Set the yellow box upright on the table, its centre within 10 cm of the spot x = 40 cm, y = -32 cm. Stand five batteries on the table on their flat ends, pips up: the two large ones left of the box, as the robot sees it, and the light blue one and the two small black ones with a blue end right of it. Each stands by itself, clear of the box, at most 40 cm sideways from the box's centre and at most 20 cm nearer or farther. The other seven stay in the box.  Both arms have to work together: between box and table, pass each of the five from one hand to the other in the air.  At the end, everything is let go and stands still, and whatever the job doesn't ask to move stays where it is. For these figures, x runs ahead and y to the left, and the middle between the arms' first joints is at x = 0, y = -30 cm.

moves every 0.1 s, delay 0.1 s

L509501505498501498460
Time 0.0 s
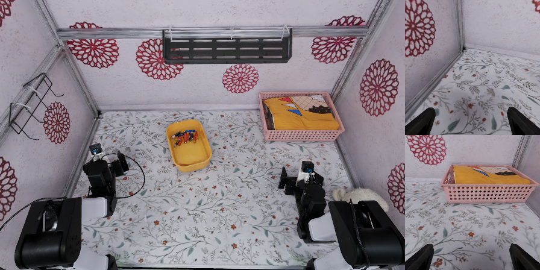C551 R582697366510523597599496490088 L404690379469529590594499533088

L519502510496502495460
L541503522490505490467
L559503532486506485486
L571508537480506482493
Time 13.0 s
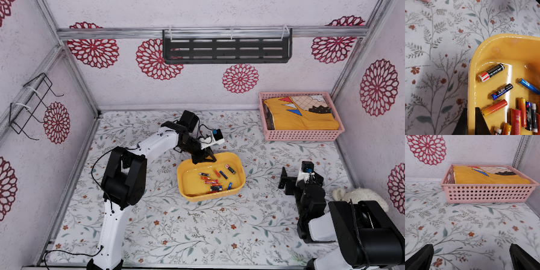C551 R582697366510523597599496490088 L507703381569573497515482403005

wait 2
L500504500
L500507500
L501515500500500503496
L501521501500500504496
L501526502500499505496
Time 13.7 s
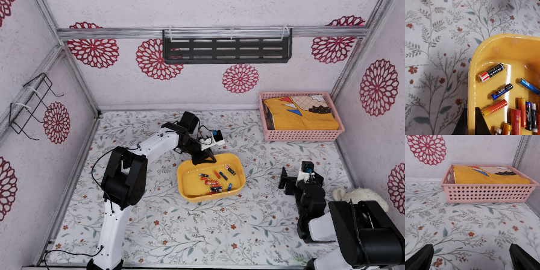C551 R582697366510523597599496490088 L507704381569573497514482403005

L500533502500499506496
L497535502499498507496
L496535503499498506496
L496533503498498506496
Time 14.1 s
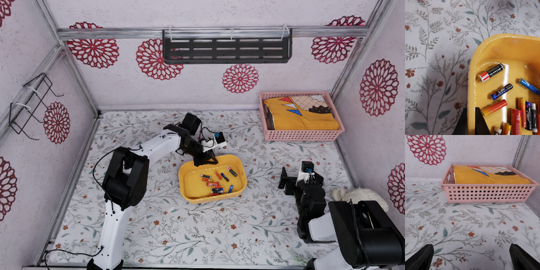C551 R582697366510523597599496490088 L509706380568573497513484402005

L495531503498498506496
L495527503498498506526
L495523503497498505526
L495511505497498506518
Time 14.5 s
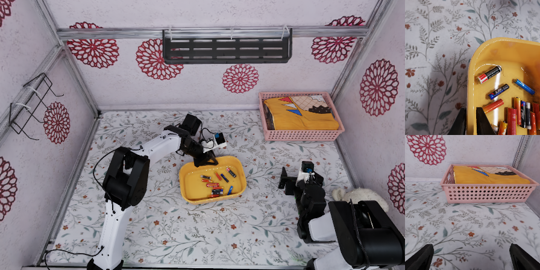C551 R582697366510523597599496490088 L509707381568573498514485402020

L494498506496498506500
L495488505492492509500
L494487501487487512500
L493497492479476517500
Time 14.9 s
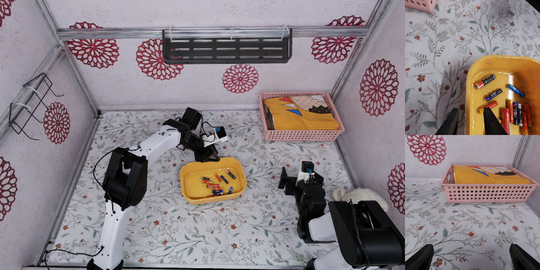C551 R582697366510523597599496490088 L510698383569573499515485402029

R499500500499500501500 L494506486473467523500
R495498498493497505500 L493513483471458526492
R491495497486495510500 L492512484472453528492
R484488496477493518460 L489513486474448528500
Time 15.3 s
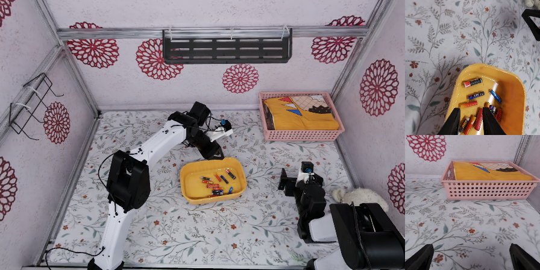C551 R581697365509527596600497492088 L513692378559581499542468415025

R479493494466491524460 L487511489477445528500
R476508487454492530469 L486512490481443528500
R474523478446492533490 L485515490484441528500
R472527470442495535494 L484520490487440527500
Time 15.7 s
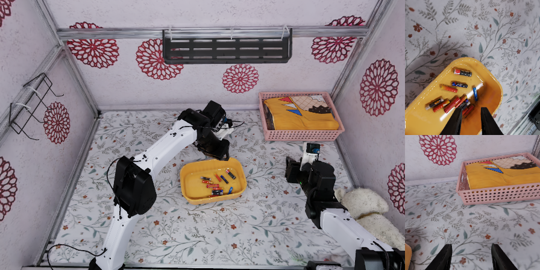C551 R576685369494544590598517498043 L516686372544590505579465450023

R471522467443498536500 L483524490489439526500
R470516466444502537500 L483526491493437525500
R470508465446504537500 L483524493497437524500
R471502466447508536500 L482525494501439521500
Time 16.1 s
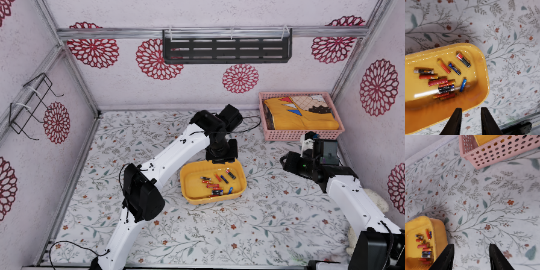C551 R569687367471575560588546485040 L519683365527595513596473500022

R471496467448510535500 L481526495505441520500
R471492468449512534500 L480542500506451519500
R472488469449514533500 L482556507507460517500
R473485470449516532500 L484574514506473515500
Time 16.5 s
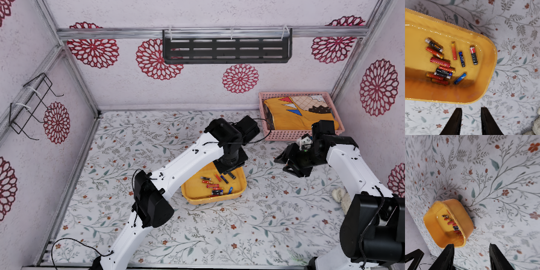C551 R562686364449582527567557453040 L520685360510597521587481545022

R473482472449517531500 L487578520506483512500
R476482474455516527500 L493562523508490508500
R479482476461514523500 L496548523509493507500
R485483481472510516500 L494535521508495507500
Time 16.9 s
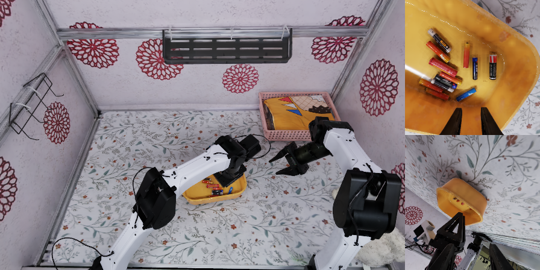C551 R555684359429570502542544420040 L520704360503598522580485558022

R490485486481507511500 L489531517507496510500
R493488490488505507500 L485531513505496512500
R495490492491503506500 L482529511503496513500
R497492494493502505500 L481529509503496513500
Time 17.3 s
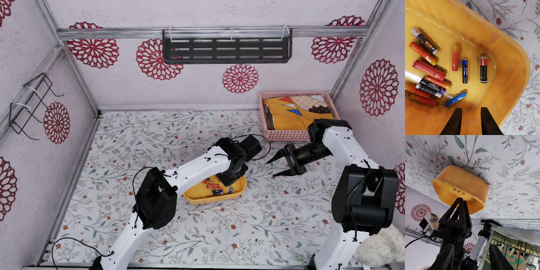C551 R554682357425566498535538414040 L522704362506597525579481558022

R497493494493502504500 L481529508502497513500
R498494495494501503500 L481529508502497513500
R499497496496501502500 L482526507502497513500
R499498498 L485518506502498510500
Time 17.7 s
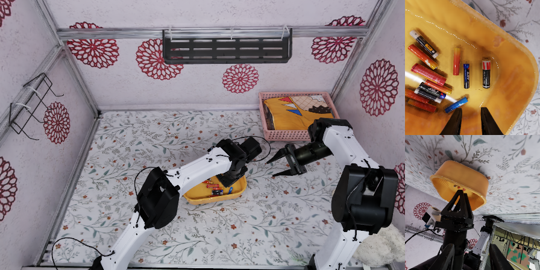C551 R553681356422563496533535412040 L521708363502597525579483559022

L489507505503498507500
L492498504503499504500
L496497502
L497498501
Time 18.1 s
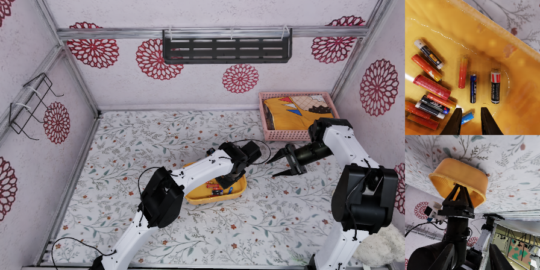C551 R553680356422562496532534411040 L518712364494596527579488560022

L499498499
L500498499
L501498499
L501498500
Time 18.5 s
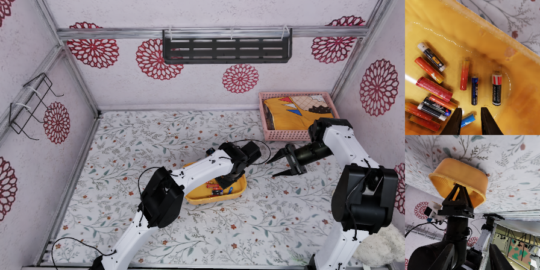C551 R553680356422562496532534412040 L517712364493596528579489560022

L501498500
L501498500
L501498499
L501498500
L501498500
L502497500
L502497500
L503500501
L505502502500501498500
L506507503
L508513504
L508517504
L506522503
L504525502
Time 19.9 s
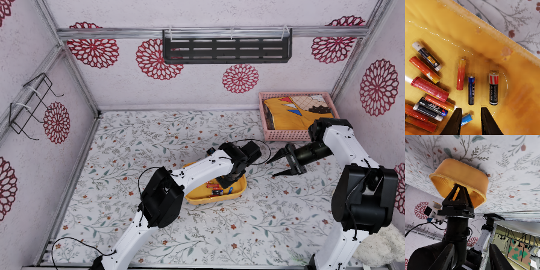C551 R553680356422562496532534412040 L518712365495596529579486559022

L503527501
L502523501
L502520500
L501517500
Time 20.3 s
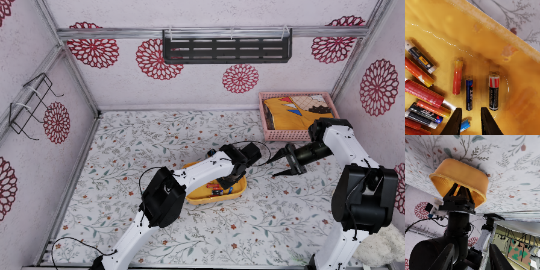C551 R553680356422562496532534412040 L519715366496596529579485559022

L501516499
L501515499
L501515499
L500514499
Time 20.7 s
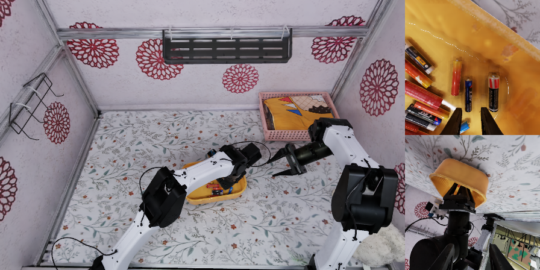C551 R553680356422562496532534412040 L519716366496596529579486559022

L500509500
L501502500
hold
hold
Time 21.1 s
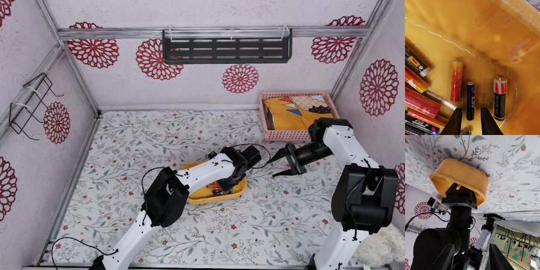C551 R553680356422562496532534412040 L519719366495596528579487559022

hold
L500499500500500499478
L500499500500500499478
L499499500500500499492
L499498499500500499492
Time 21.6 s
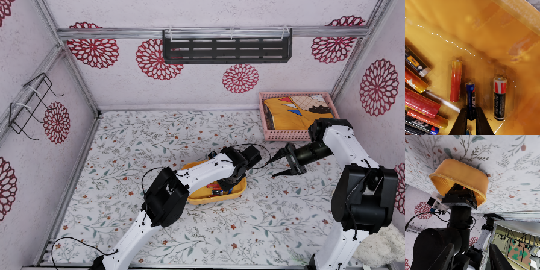C551 R553680356422562496532534412040 L519719366495596528580487559009

L500492499501500499492
L501486500502500498492
L500473500502501497492
L499460500503503496492
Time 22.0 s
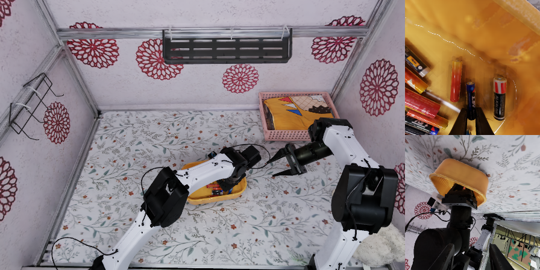C551 R553680356422562496532534412040 L519719366495596528580487559009

L495452498503512495492
L492447497504520493492
L489452498506530492492
L490459502508538490492
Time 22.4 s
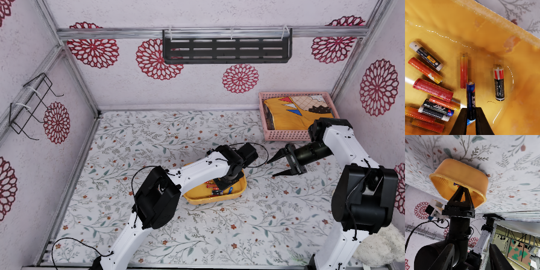C551 R553680356422562496532534412040 L516712362500596527586486549009

L493466503511543489492
L497468504514546489492
L501466505519548488492
L503464506522548488492
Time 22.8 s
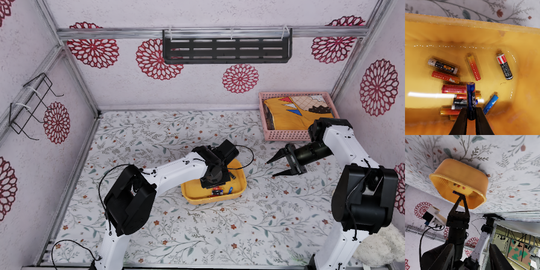C551 R553680356422562496532534412040 L508707360516595526597480512009

L503462507526548489492
L504461508529547489492
L504461508531545490492
L503461508533544491492
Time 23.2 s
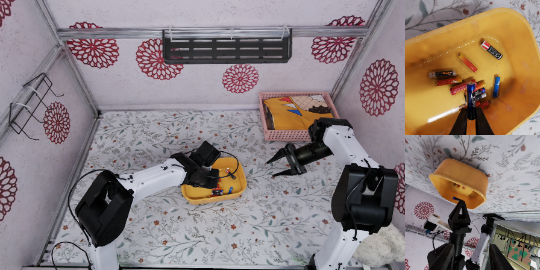C551 R553680356422562496532534412040 L503703357537588529589476461009

R491499500 L504460508536543492492
R482499500499500499500 L503460507539542493492
R458496500499501498500 L503459506541540493492
R437492501499502497500 L502458506542539494492
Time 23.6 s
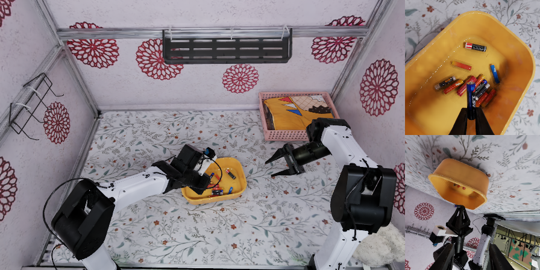C551 R550681356422563495532532411040 L499700356551580532568486428009

R421487502500503498500 L502458507543536495492
R416482507502506500500 L503458507543534495492
R425488511501508502500 L505461507537528495492
R434494513501509504500 L507463507531522495492
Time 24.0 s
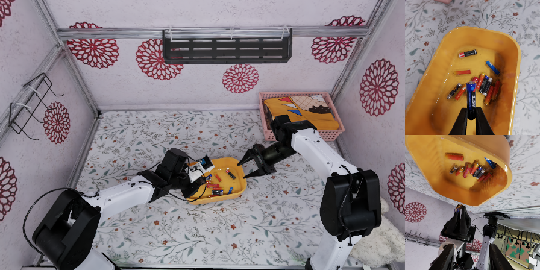C551 R524680354424565490537529411040 L496697355563569536541511409009

R451502513501509504500 L509466507523515494492
R462508512502507503500 L509470506516509494492
R472510512503506502500 L508472506512505494492
R475511511503504502500 L506474506509503494492
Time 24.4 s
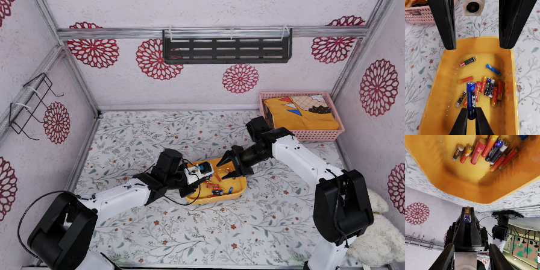C551 R509682355423563492532527409040 L496694355568563537528525407009

R481510509503503501500 L506476505508502494492
R486508508503502501500 L505476505507502494492
R491504507503501501500 L505479505506501494492
R494501506503501501500 L503487504504501496492
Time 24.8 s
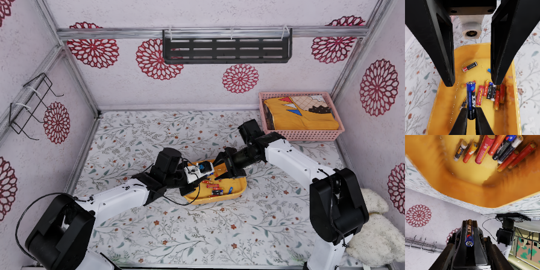C551 R504685356423563494529527408040 L497690356571559539527529408009

R495501505503500501500 L502494502
R496501504
R496501504
R496501503
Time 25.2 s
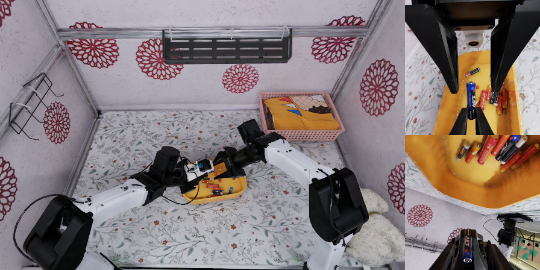C551 R504685357423563495528528408040 L498688357573555540527531409009

R496501503
R498501502
hold
hold
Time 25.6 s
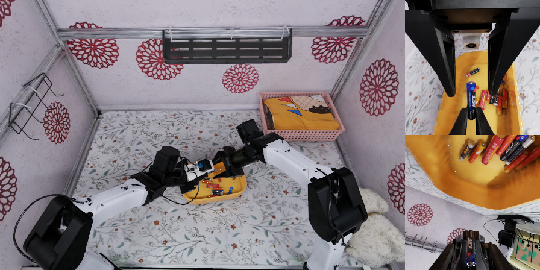C551 R503685357422563496529530409040 L498688357573555540527531409009

hold
hold
R500500500500500500460
R500500500500500500460
